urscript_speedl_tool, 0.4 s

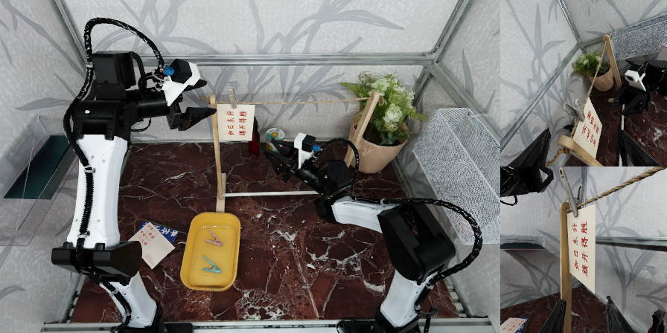R 58 567 536, -81 -31 49, 52 0 86, 40. L -99 381 512, 86 23 46, 34 41 -85, 67. Camera 886, 0 77 64, 100 0 0

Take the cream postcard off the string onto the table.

speedl(in_tool([0.000, 0.000, 0.000, 0.00, 0.00, 0.00]), a=5) # right
rq_move(145) # right
speedl(in_tool([0.000, 0.001, 0.001, 0.00, 0.00, 0.00]), a=5) # left
rq_move(68) # left
